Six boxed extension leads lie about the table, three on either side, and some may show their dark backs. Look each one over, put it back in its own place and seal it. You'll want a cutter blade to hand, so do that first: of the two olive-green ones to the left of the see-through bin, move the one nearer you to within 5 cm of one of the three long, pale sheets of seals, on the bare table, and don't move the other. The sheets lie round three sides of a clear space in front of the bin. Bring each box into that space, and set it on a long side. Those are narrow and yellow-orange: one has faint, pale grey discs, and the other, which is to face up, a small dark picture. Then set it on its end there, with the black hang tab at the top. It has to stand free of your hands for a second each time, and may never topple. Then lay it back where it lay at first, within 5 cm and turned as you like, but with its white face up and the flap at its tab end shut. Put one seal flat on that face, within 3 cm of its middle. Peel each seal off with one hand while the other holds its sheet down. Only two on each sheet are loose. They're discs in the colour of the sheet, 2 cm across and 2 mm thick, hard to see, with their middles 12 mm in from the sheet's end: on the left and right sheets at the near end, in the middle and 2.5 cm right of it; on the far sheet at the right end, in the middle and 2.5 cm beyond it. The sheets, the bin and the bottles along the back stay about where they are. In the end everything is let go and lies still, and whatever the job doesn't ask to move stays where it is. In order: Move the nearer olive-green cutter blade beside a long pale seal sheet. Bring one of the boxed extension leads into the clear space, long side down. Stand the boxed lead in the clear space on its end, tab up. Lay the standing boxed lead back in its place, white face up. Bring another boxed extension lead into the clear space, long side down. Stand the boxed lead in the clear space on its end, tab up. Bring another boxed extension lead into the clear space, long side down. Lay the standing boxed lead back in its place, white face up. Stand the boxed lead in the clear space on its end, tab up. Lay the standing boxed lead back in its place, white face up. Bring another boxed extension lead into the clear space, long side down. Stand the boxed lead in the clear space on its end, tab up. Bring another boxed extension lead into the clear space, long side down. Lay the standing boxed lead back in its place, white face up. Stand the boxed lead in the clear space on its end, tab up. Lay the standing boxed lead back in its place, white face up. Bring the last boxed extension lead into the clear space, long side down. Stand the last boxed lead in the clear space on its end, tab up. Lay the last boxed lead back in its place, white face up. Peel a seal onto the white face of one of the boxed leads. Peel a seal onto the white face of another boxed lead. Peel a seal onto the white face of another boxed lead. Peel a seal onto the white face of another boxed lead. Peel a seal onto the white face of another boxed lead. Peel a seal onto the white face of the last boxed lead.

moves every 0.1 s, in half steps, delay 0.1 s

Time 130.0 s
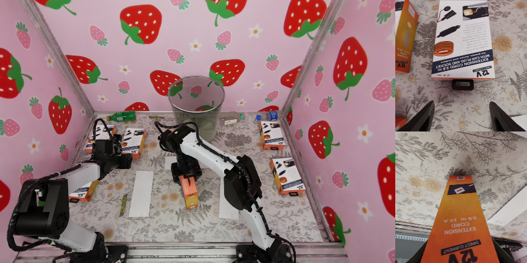C551 R488693339505598480597500526074 L411707378505577564600500492072

R500504507503500500507
R495492516514502501500
R495480526526502502500
R496454519537502508500
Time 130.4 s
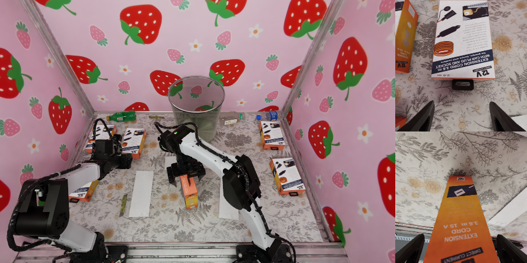C551 R488694339506598481597499525094 L411707378505577564600500492072

R499426512546502512500
R502406487538510519494
R500400470528518523494
R500416470507536528500
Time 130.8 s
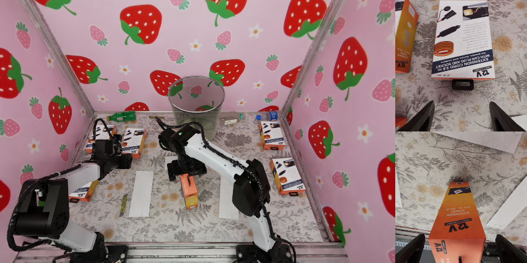C551 R488685340499600496598502521090 L411707378505577564600500492072

R499430474489550532500
R496448482474560535500
R496454489467568538500
R492462494462572537500
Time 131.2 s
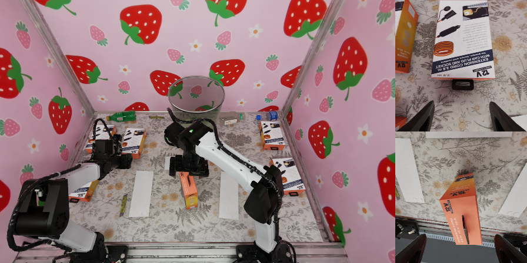C551 R488676337485599493599515497089 L411707378505577564600500492072

R488468493459570534500
R483474492456570535500
R481474496458570536500
R482468497458570539500
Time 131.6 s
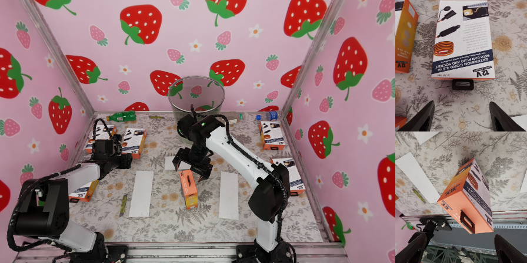C551 R489674337468593482588522457089 L411707378505577564600500492072

R480460500459570542500
R480464503459568542500
R479472504454566541500
R486482502455560536500
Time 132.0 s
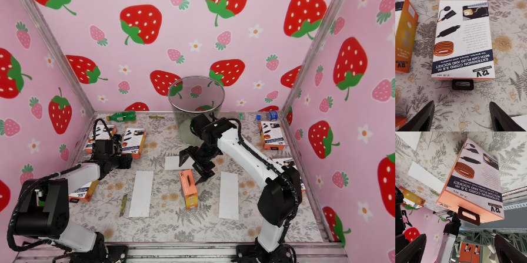C551 R489673337447582477562519424089 L411707378505577564600500492072

R490486503455558534500
R498486499464548528500
R502484497472538524500
R501482496484524518500
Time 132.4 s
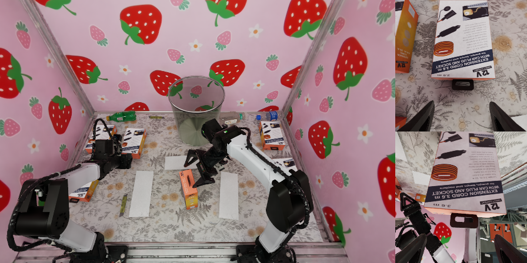C551 R490675337433571477535503406089 L411707378505577564600500492072

R499482494492516514500
R495484496499508512500
R495484496503504510500
R496484499506500509500
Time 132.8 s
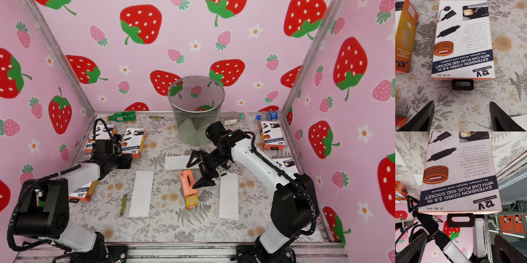C551 R491675336429567479526497403089 L411707378505577564600500492072

R497484498506500509500
R497486498506498509500
R498486496504498508500
R497486498505498506500
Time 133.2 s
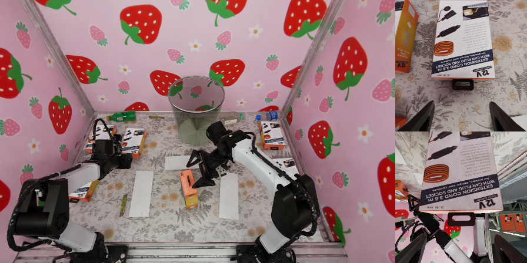C551 R491674336428566479525497403089 L411707378505577564600500492072

R497492498
hold
hold
hold
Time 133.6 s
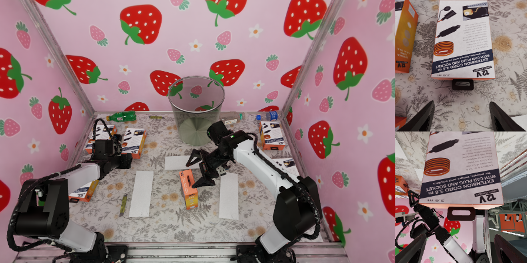C551 R491673336426564480525500403089 L411707378505577564600500492072

hold
R496508499 L501506508
R492514501 L504514515
R486524502502502501475 L504528531503500500500
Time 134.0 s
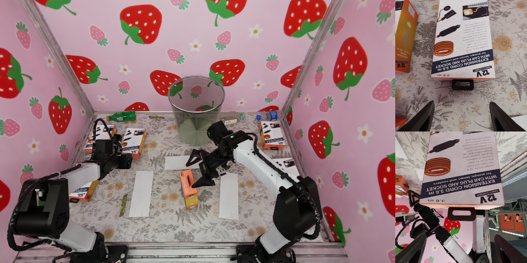C551 R491673336426564481525500403089 L411708378505577563600500492072

R482532504502502501475 L506534545506500499500
R482536501502502501487 L507530548508500499500
R480528503 L507522548510500500500
R484524501501500498500 L508504543510500500500
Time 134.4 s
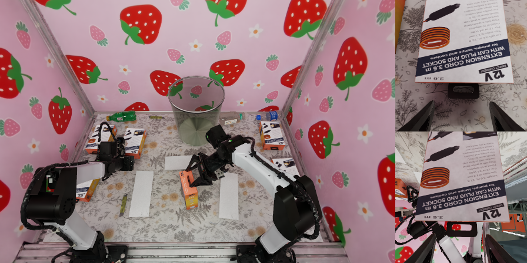C551 R489678336425564481525500403065 L411718380505580560600500492072

R488518499 L507494538510500500500
R493514500 L506486532508500499500
R496514499 L504482525508500499500
R497510500 L503482522507500500500
